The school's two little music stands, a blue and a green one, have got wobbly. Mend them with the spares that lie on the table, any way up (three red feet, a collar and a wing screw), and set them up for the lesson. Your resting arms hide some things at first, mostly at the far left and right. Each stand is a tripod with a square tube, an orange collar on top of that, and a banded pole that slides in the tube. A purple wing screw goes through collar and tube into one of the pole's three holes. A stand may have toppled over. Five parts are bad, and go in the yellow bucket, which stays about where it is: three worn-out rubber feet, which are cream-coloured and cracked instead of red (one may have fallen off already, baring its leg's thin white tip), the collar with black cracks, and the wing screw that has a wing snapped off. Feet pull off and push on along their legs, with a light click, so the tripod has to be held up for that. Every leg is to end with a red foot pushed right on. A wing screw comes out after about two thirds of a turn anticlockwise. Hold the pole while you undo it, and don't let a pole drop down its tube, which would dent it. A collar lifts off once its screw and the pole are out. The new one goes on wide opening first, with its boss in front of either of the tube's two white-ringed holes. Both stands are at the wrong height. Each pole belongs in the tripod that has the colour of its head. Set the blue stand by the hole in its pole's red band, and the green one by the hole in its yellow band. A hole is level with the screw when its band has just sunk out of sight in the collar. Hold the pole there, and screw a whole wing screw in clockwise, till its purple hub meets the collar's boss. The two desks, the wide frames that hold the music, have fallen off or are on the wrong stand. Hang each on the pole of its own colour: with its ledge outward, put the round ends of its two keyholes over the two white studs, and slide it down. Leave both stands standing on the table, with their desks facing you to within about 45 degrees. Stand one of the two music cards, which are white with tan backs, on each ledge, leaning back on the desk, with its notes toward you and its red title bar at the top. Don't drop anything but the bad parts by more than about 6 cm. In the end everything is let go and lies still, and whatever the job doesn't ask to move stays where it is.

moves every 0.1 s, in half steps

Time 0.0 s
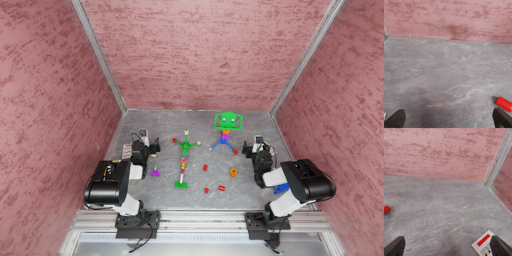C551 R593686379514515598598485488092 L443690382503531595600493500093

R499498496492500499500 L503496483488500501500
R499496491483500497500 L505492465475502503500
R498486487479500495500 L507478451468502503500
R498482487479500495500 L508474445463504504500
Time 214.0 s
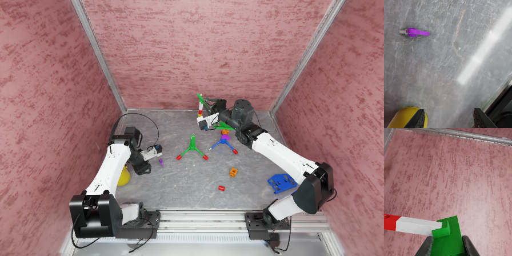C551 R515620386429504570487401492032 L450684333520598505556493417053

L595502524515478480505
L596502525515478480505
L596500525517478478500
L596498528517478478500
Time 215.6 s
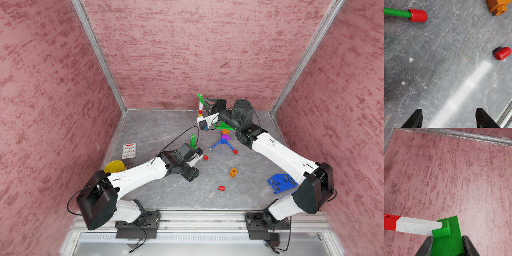C551 R515620386429504570487401492032 L508693332545587520568482429057

L603492535520476476500
L601488536520476476500
L605486541525474477500
L608482546529474479500
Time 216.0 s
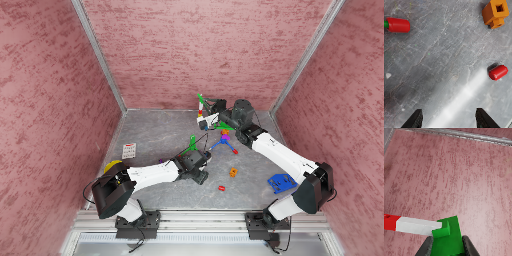C551 R515620386429504570487401492032 L520699331544586525572483433057

L608478546531474481500
L608480546532474483500
L606482545533472484500
L600486542532472487500
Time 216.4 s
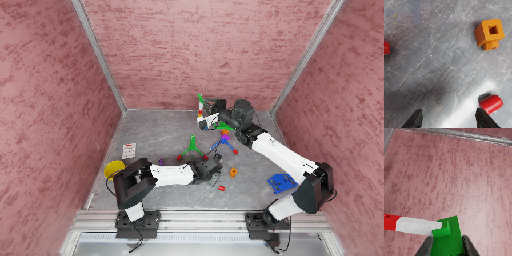C551 R515620386429504570487401492032 L534703333542583536576489436057

L600490537530474486500
L600490534530474486500
L596490532527476486500
L574482529524480485500
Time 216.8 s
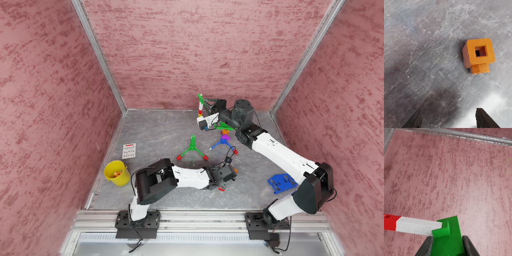C551 R515620386429504570487401492032 L547708334538580546580496441057

L563480527521482485500
L556478527520484486500
L559480525520486486500
L554482521518488487500
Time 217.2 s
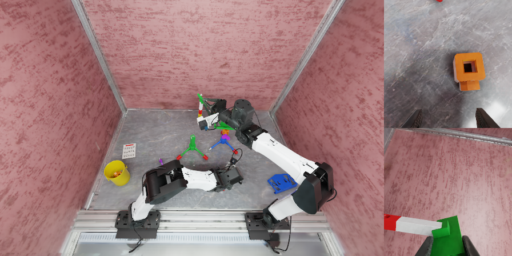C551 R515620386429504570487401492032 L553710335536578551583498444057

L547480518515488487500
L543478519514488488500
L538478520514490488500
L533480516512490489500
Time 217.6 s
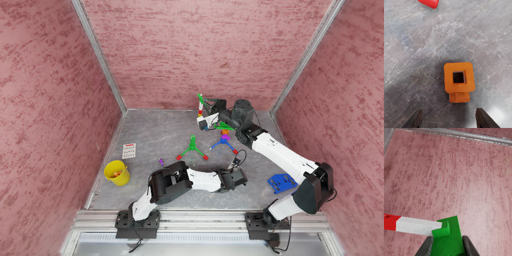C551 R515620386429504570487401492032 L558710336536576554584498446057

L532484514513492491500
L534484513513492491500
L528482512511492492500
L522480514510492490500
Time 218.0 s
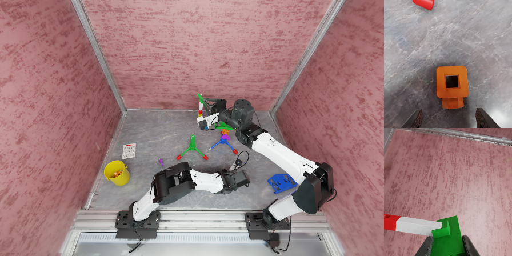C551 R515620386429504571487401492032 L560711336536575555584499446057

L516478513510492490500
L515478514510494490500
L515478514509494491500
L515478514509494491500
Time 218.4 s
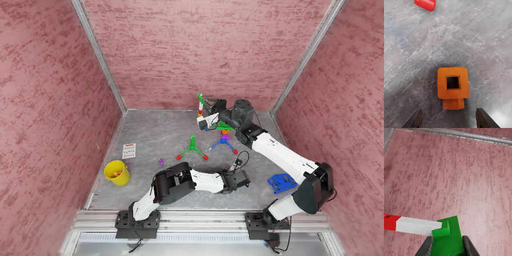C551 R515620386429504571487401492032 L560711336535575556585500447057

L515480511509494491500
L514484510507496493500
L511492505504498495500
L504498502
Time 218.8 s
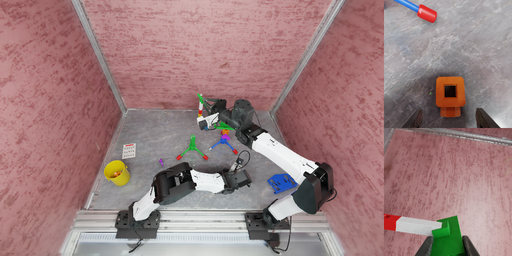C551 R515620386429504571487401492032 L562709337537572559586499449057

hold
hold
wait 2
L505510507
L510520515
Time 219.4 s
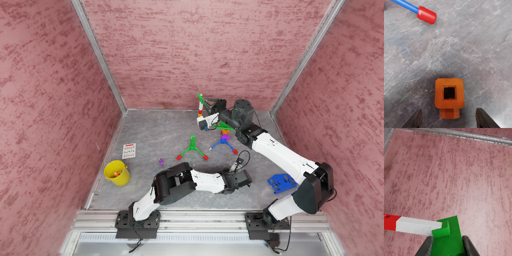C551 R515620386429504571487401492032 L562709338537571560586498449057

L510518515
L512520514
L510514517
L514512520
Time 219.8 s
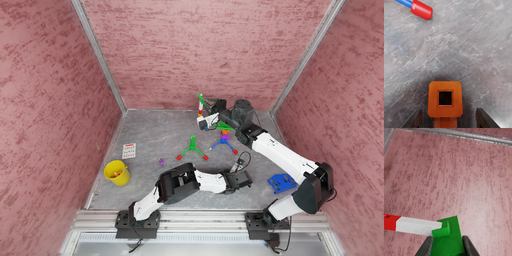C551 R515620386429504571487401492032 L564712339537571560586498449057

L510508517
L506510515
L508510514
L509512516
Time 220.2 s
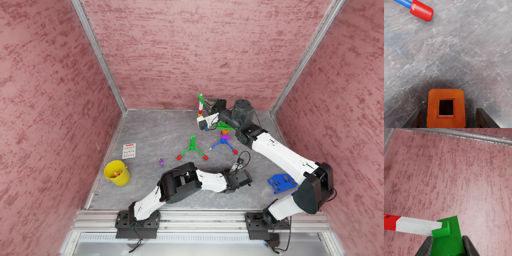C551 R515620386429504571487401492032 L565714340536571560587498450057

L510514517
L508512514
L507508510
L506504505
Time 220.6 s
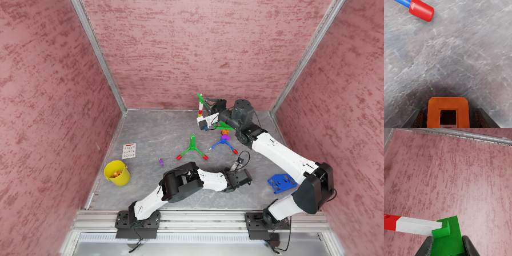C551 R515620386429504571487401492032 L565716342536571561587499450057

L505500504
L504500502
L504502502
L504502502
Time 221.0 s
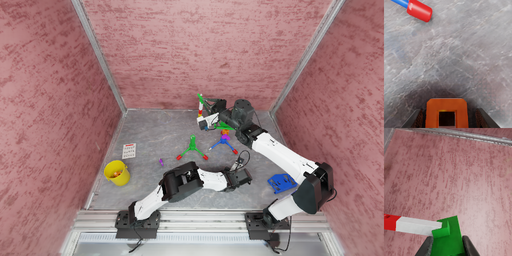C551 R515620386429504571487401492032 L566716342537571560586498449057

hold
hold
hold
hold
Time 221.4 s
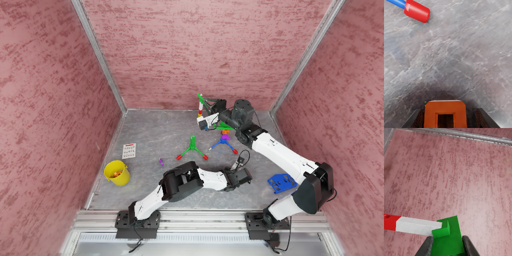C551 R515620386429504571487401492032 L566716342537572559586498448057

L498500501500500500469
L498500501500500500469
L498500501500500500483
L498500501500500500493
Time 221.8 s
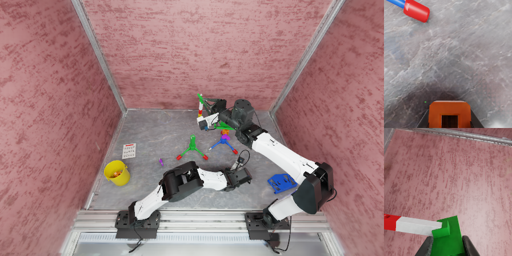C551 R515620386429504571487401492032 L566716342537572559585498448034

L498500501500500500493
L498500501500500500493
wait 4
R517518483 L498474497500500500466
R536536467502500496490 L498448497
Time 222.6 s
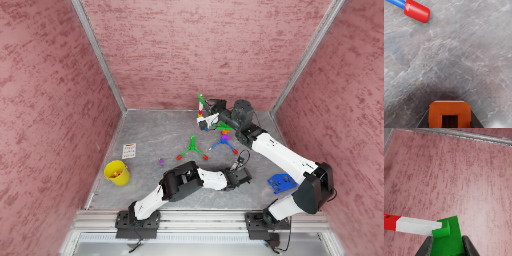C551 R516622385429505571487401493032 L566716343537572559585498448034

R535536466 L498448497
R543520460506498498490 L482424503502504496490
R546504458511498502490 L470400509506508488490
R543506457513496501490 L466398511508508484490
